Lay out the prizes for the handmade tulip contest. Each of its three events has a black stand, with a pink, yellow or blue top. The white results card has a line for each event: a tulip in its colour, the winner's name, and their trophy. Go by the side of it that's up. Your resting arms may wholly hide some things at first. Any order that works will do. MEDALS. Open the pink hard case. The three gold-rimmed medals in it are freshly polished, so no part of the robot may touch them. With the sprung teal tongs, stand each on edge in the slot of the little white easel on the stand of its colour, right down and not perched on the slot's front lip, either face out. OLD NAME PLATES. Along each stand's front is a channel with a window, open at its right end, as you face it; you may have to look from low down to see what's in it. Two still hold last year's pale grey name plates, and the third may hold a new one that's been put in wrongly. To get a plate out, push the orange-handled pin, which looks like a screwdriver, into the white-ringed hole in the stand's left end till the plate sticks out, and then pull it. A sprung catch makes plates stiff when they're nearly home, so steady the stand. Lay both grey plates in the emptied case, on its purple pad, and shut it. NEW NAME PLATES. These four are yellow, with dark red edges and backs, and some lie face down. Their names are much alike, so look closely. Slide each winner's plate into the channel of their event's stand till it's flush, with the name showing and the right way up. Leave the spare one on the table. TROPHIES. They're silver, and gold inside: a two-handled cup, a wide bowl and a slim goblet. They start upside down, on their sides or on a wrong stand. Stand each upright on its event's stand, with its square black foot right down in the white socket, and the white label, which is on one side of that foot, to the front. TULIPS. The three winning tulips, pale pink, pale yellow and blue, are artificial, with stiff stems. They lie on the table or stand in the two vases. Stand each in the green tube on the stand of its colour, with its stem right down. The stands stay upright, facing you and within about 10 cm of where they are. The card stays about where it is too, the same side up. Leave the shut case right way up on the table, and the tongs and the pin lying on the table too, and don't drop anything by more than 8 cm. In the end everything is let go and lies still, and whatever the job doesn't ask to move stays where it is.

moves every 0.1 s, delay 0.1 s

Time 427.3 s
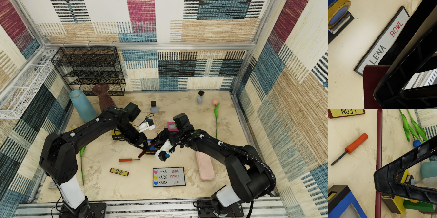C551 R486684342412548502457420541031 L480685336555579472559440446021

R495502500499499500468
R496499501500499500488
R498499500
hold
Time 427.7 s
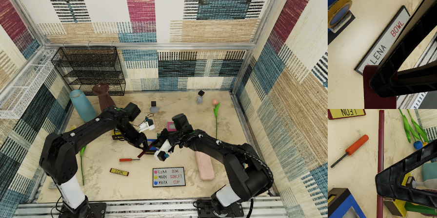C551 R485685343412548501456420542003 L480685336554579472559440446021

hold
hold
hold
hold
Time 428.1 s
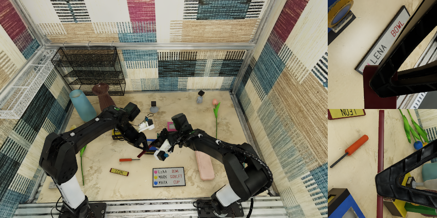C551 R484685343413548500456420542003 L479685336555579472559440446021

hold
hold
L500501500500500501519
L500501500500500501519
